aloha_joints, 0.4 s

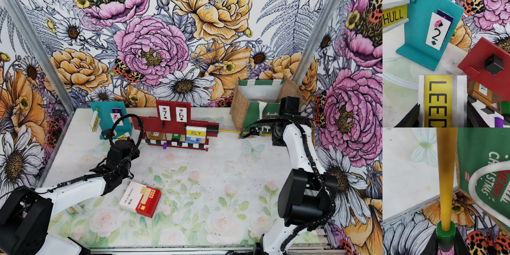R joints -13 99 87 -47 9 -95, 419 -424 180, 47 -26 -84, 85 -11 51, 18. L joints -28 86 43 14 -33 -40, 402 197 149, 90 13 -41, 30 -88 36, 54. Camera -135 -58 885, 65 -1 -76, -1 -100 1
[-0.481, 1.499, 0.745, 0.243, -0.572, -0.697, 0.57, -0.229, 1.723, 1.523, -0.825, 0.158, -1.663, 0.19]

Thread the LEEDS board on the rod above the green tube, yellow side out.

[-0.768, 1.861, 0.967, 0.748, -1.119, -1.307, 0.46, -0.223, 1.726, 1.530, -0.832, 0.160, -1.657, 0.04]
